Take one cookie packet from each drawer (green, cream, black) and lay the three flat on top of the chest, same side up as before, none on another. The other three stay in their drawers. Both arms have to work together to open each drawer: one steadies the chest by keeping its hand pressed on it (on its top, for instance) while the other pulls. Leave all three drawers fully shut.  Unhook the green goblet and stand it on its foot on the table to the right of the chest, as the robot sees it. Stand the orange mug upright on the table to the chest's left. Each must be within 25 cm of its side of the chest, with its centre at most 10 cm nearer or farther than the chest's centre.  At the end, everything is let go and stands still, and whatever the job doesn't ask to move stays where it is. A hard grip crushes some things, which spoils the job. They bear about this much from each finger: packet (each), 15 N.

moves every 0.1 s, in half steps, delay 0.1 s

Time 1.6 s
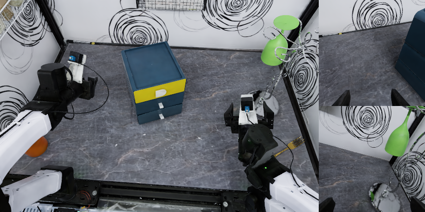C557 R577648350523507597590460482093 L441645374519549585597506475055

R430450509509482457500 L536458477480532507500
R428452507509482457500 L538460477480532507500
R428456505509482457500 L541466479479532508500
R426454503511482457500 L543470479477532510500
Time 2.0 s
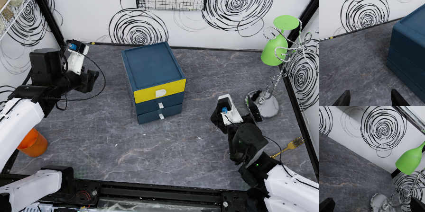C557 R563647351509506599577436496093 L445635373528556578592508461055

R424454498513482459500 L548472476477532510500
R423456496513482459500 L550472474479534508500
R423460490513482459461 L550474472479532508500
R423462488515482459461 L550476472479532508500
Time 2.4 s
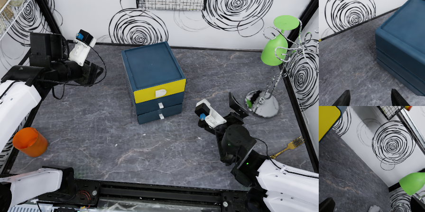C557 R551645350497504600560420505076 L452629372536564568585507448055

R421466484515482461478 L554478472479532510500
R420468482517484461500 L556478472479532510500
R420468476517484461500 L556480470479530508500
R422468472519484462500 L556482470479530508500
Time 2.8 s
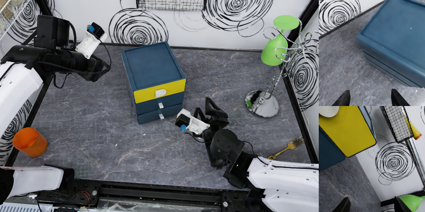C557 R537645347484502599538408508055 L460625370541571557577506436055

R423470468519484462500 L556484468477532508500
R425476465521484462500 L558484468477532508500
R427478461521484464500 L558484466477532508500
R433478461520486468500 L551486464476530506500
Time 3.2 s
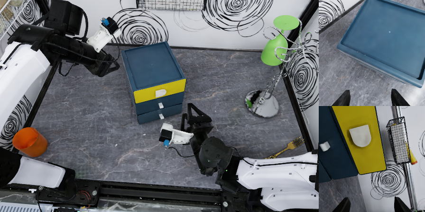C557 R526645342473501596518402506055 L468622369545577546568504427055

R450474470518490477500 L538490465480524505500
R460478477513492485500 L530490476486518503500
R468486480509492491500 L527490484490512501500
R468492480506492494500 L526486494494510498500
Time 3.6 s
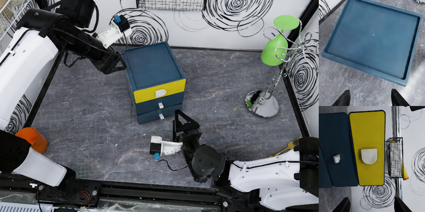C557 R517645336465499594502400500055 L474619367546581535560500420055

R471492482504492496500 L524486498496508498500
R473490486504494498500 L520486499498508498500
R475490488 L520488497498508498500
R477494490502496500500 L518488497498506498500
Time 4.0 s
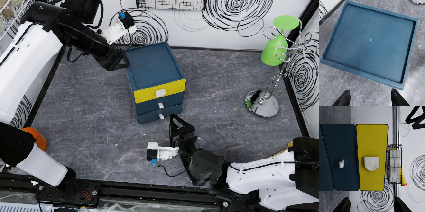C557 R514646334461500592498400499054 L476618368547581534559500419055

R479492490502496500500 L518488497498506498500
R479490490502496502500 L518488499498506498500
R481488489 L514490497498506498500
R483490493 L512494495
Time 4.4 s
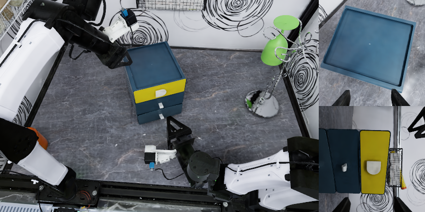C557 R512647332459501591496400499054 L478616369548581534557501418055

R490486497 L508498493
R492486499 L507498491
R492486499 L508498493
R492486499 L508498493
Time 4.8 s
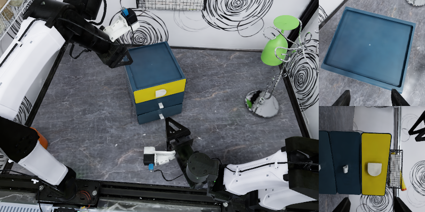C557 R511647332459501591495400499054 L478616369548581534557501418055

R492488499 L508496493
R496492500 L506496494
L504498496
hold
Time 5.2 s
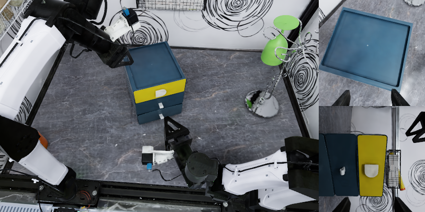C557 R510646332459500591497400498054 L479616369549581532556500417055

hold
hold
hold
R486498525500496500500 L515512519508486495500
R470496552502492502500 L529522538513472491500
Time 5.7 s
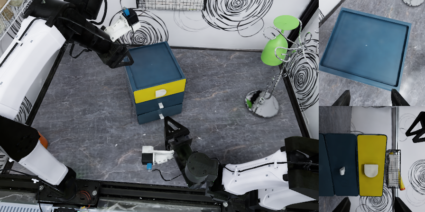C557 R510646332459500591497400498054 L480616368549581532556499417055

R468496555502492502500 L527524542514470493500
R474500552500494500500 L529526536516470493500
R479502548500496500500 L530526530518470493500
R480504558498500498500 L536546519514472493500
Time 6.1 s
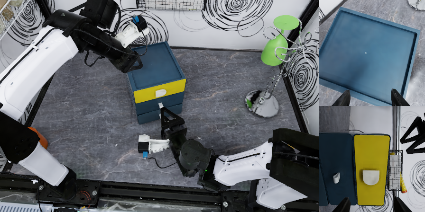C557 R507645341459499591498400498054 L487625371547580537562499422055

R488510549 L525532518512476495500
R488510551498502496500 L511520513512486495500
R488514553498502494500 L500512506510496495500
R489516547496502494500 L496512500508500497500
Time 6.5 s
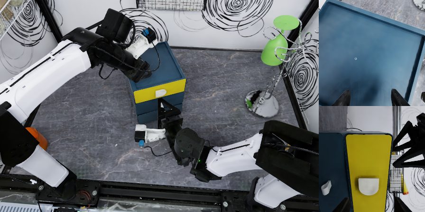C557 R505645349463499593498400498054 L491633371546580539565499424055

R489516543496500494500 L494512498506500500500
R489514537496498494500 L494504500508500497500
R490514531498498496500 L494500500508498497500
R498512528498500496500 L494504498508498497500
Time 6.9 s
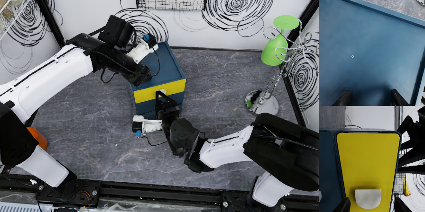C557 R504645357465499594498400498054 L491637370546580538565500424055

R502510524498502498500 L492510499506498498500
R504504522 L492512499
R501504516 L490516495500498502500
R501508508 L487522491
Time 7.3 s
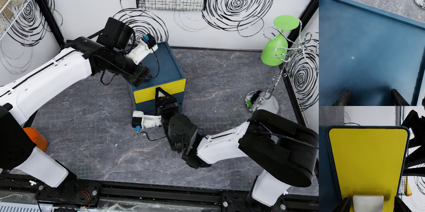C557 R504645360467499594498400498054 L492637371547578540565501424055

R498510504 L485528487494498504500
R498510504 L483532485494498506500
R498510504 L483538483490498507500
R500510504 L481538483491496509500
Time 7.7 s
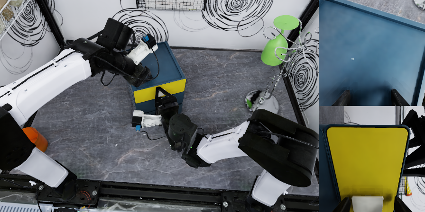C557 R504645360467499594498400498054 L492637371548578541565501424055

R500508504 L481538483491496509500
R500506502 L481538483491496509500
R500504500 L481538483491496509500
L481538483489496509500
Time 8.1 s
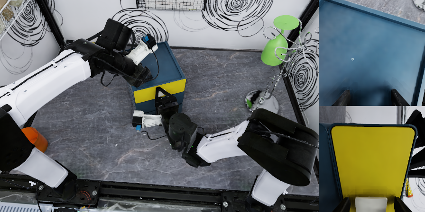C557 R504646360466500594497400499054 L492637371548577542564501424055

L481538483489496509500
L481538483489496509500
L481538483489496511500
L481538483489498511500
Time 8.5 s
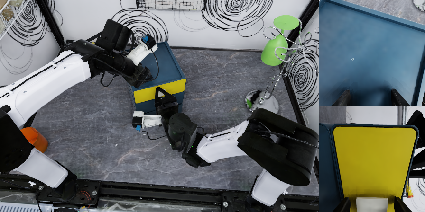C557 R504647360466500594497400499054 L492637371549577542564501424055

L481538483487498511500
L481538483487496511500
R500500500500502500474 L481536485489496509500
R500500500500502500474 L483536485489496509500
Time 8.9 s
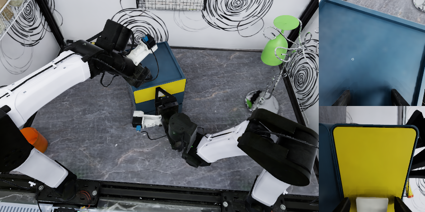C557 R504647360466500594497400499049 L492637371549576542565501424055

R500500500500502500486 L483536485489498509500
R500500500500502500493 L483536485489498511500
R500500500500502500493 L483536485489498511500
R500500500500502500493 L483536485487496511500
R511496491502506502490 L483536485487496511500
R525492484502512504490 L483536485487498511500
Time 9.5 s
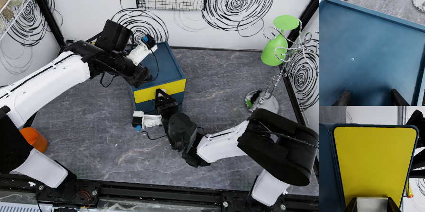C557 R504647360466500594497400499036 L492637371549576543565501424055

R535492461502514504490 L483536485489498511500
R544492441502516504490 L483536485489498511500
R553494424502514504490 L483536485487496511500
R556496418500514502490 L483536485487498511500
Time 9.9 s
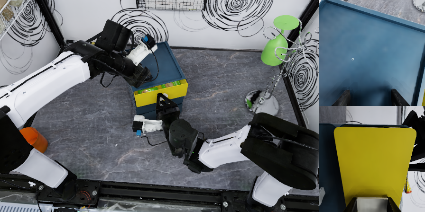C557 R506647354468500595497400499036 L492637371549576543565501424055

R552496438500514502490 L483536485487498511500
R552498438500514500490 L483534485489498511500
R553500434500516498490 L483534485489498511500
R554502440500516498490 L483534485489498509500
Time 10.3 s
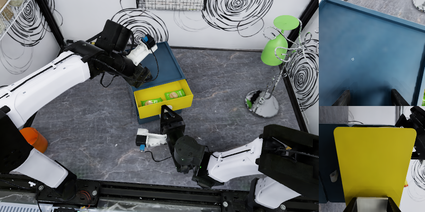C557 R509647342469500595497400499036 L492637371549576543565501424055

R553502436500514498490 L483534485489498509500
R551502432502512498490 L485534485489498509500
R548502446502512498490 L485534485487498509500
R532500449502504498490 L485534485487498509500
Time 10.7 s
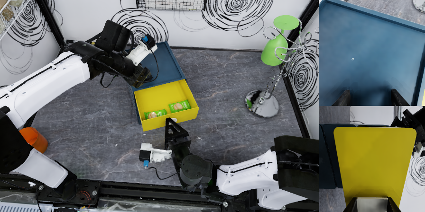C557 R513647331469500595497400499036 L492637371549576543565501424055

R516498451502494500490 L483534485487498511500
R515496461 L485534485487498511500
R512496477 L483534485489498511500
R507496491 L476520472481498515500
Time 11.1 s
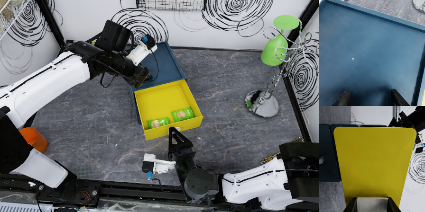C557 R515647324469499595497400498036 L492637371549576543565501424055

R506496494 L467506458471498520500
R506496494 L467478464475496518500
R506496494 L477452482485494511500
R504496494 L493446490496496504500
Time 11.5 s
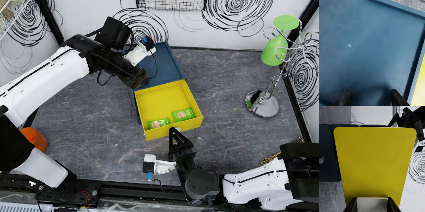C557 R515647324468499595497400498036 L488636365542585533565498424055

R502496496 L510440497506498500500
R500496498 L530446478510512499500
R500496498 L549450462512524497500
L558454450510532497500
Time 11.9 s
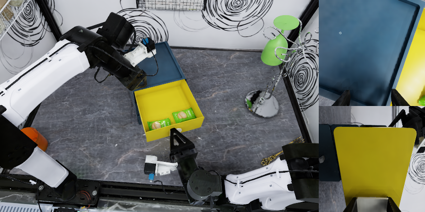C557 R515647324467499595497400498036 L488635360538588527563497422055

L560452447510534497500
L552448466514526493500
L554452468512526493500
L552456468512524493500
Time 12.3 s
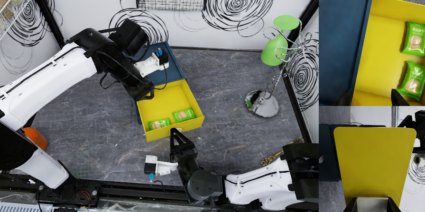C557 R515646323467499594498400498036 L495634349537591518549497413055

L554456470509524491500
L543456487511516489500
L542454499513512485500
L546452503515510483500
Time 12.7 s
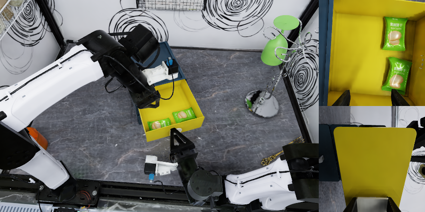C557 R515646323467499594498400498036 L499634342536593512539497408055

L550450502515510481500
L550450504515510481500
L547452509515508481500
L545452509515506481500
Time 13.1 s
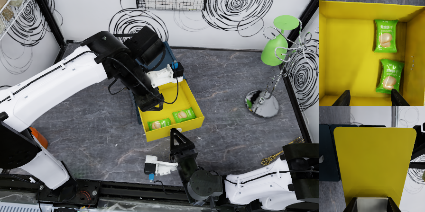C557 R515646323467499595498400498036 L502633339536593510535497406055

L545452509515506481500
L543450509514506479500
L543450513514504479500
L537452515513502481500
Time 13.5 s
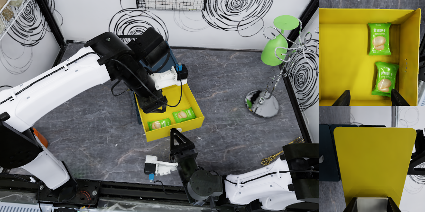C557 R515646323467499595498400498036 L505633337537593509532497405055

L535454517513502481500
L532454520513502481500
L530456520513500481500
L530456520513500481500
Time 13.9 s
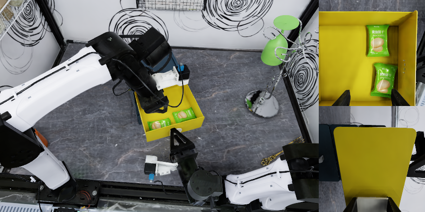C557 R515646323467499595498400498036 L505632337537593509531497405055

L530456520514500479500
L527460518513500481500
L521470512509500485500
L515476507507500489500
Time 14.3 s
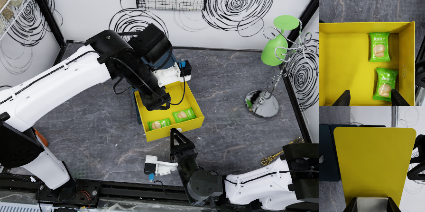C557 R515646323467499595498400498036 L508629339542590513531499405055

L508486501504500494500
L502494498
L498496496
L498498496
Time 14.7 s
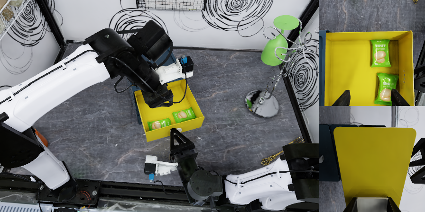C557 R515646323467499595498400498036 L510627340544588514531500405055

L496498496
L496498496
L496498496
L496498498
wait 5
L522520498500496500500
L546540499500492500500
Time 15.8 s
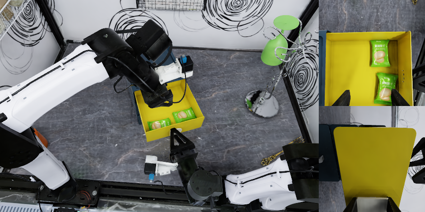C557 R515646323467499595498400498036 L510627339545588514531500405055

L556550500502490500500
L542564497491492515500
L524576498482496529500
L537582507477500538500
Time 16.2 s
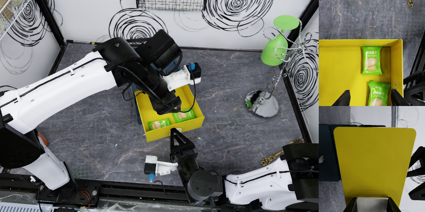C557 R515646323467499595498400498036 L516631336544589513532497405055

L549578512475504542500
L541560509480504534500
L533560512491504517500
L525562512502502502500
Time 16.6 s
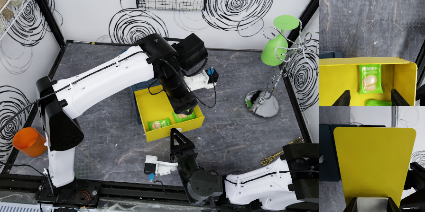C557 R515646323467499595498400498036 L525640339532595503531493405055

L517562511504502500500
L511562507502502502500
L504542502
L500534500502502502500
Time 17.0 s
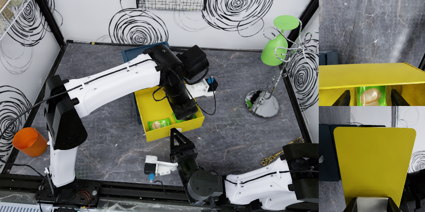C557 R515646323467499595498400498036 L526650339529596502531492405055

L498522498
L500508500
L500506500502502502495
L498504500502502502495
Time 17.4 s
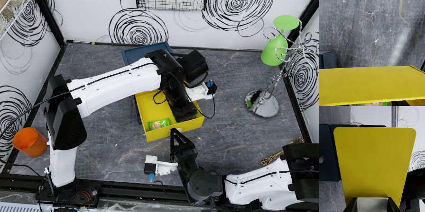C557 R515646323467499595498400498036 L526652339529596501531492405054

L498504500502502502495
L498504500502502502495
L498504500502502502495
L498504500502500502495
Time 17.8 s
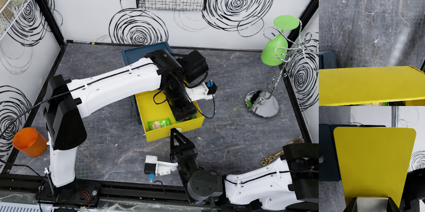C557 R515646323467499595498400498036 L526652339529596501531492405047

L498504502502500502495
L498504502502500502495
L498504500500500502495
L498502500500500502495
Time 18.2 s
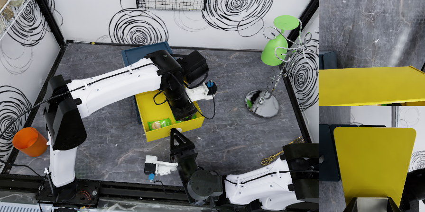C557 R515646323467499595498400498036 L526652339528596502531493405039

hold
hold
hold
hold
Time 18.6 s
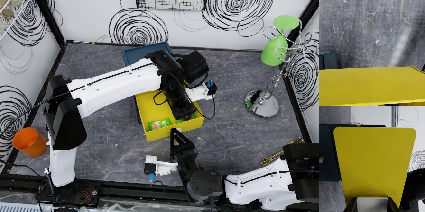C557 R515646323467499595498400498036 L526652339528596503531493405037

hold
L498480498
L498458498
L496424504502498496500
L497402510505496492500
L501410520513486485500
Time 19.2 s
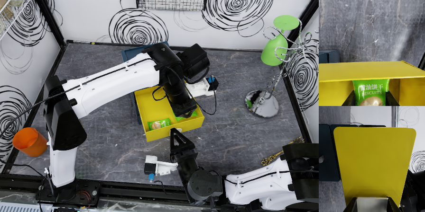C557 R515646323467499595498400498036 L526644339530595503531494405037

L506420530518476477500
L502428530522466470500
L500422528525460464500
L497434514522468468500
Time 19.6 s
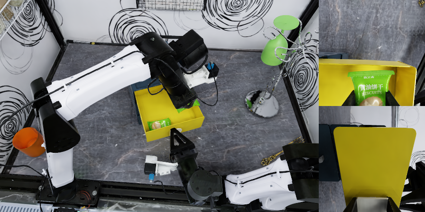C557 R515646323467499595498400498036 L525634341537592513538498408037

L503450508516478475500
L506470506509486483500
L504486506505490490500
L502490502503492492500
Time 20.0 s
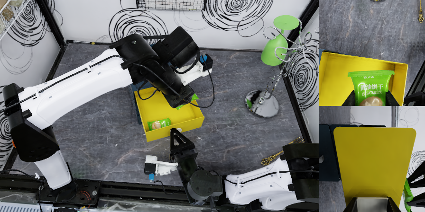C557 R515646323467499595498400498036 L523628340543587523546500411037

L498486498503494492500
L498478496505496490500
L500478500505496488500
L504480504505496490500
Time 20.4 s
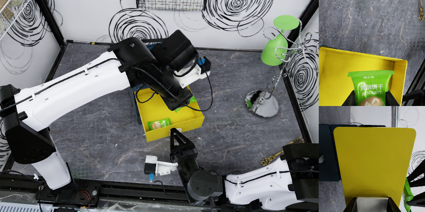C557 R515646323467499595498400498036 L521628338543587523547501412037

L509484507503494490500
L511488511503494492500
L511488511503494492500
L511488511503496492500
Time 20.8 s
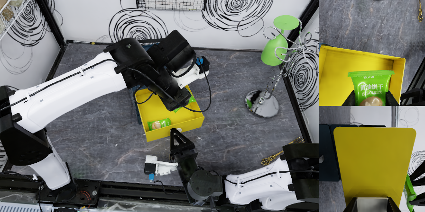C557 R515646323467499595498400498036 L521627338544587524547500412037

L509490509504496494500
L506492506
L502494504
hold
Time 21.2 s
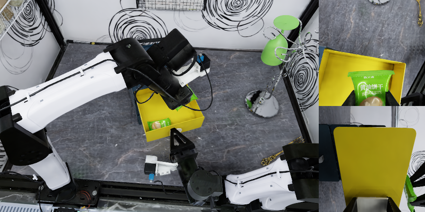C557 R515646323467499595498400498036 L522626339546585526549500413037

hold
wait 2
R488498507500494500490 L486494525502506496500
R477496514500488500490 L474490552503510492500
R471496516500486502490 L470488558503512492500
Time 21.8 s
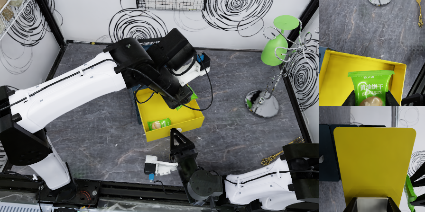C557 R515646324467499594498400498036 L521626340546585526549501413037

R466496525500484502490 L463492565504508494500
R464496529500484502490 L464498557502508496500
R460496535500484502490 L458500559500506496500
R459498537500486500490 L455502564500504496500
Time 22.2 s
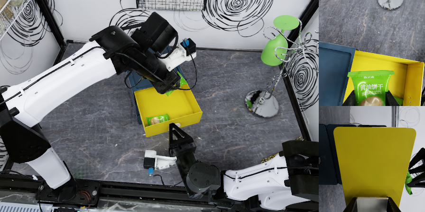C557 R514646329466499594498400498036 L513624353548583529551501414037

R459498537500486500490 L451502566500502496500
R461500537500486500490 L457502563498502496500
R463502539498486500490 L459504563498502496500
R465502539498488500490 L461504567498502496500
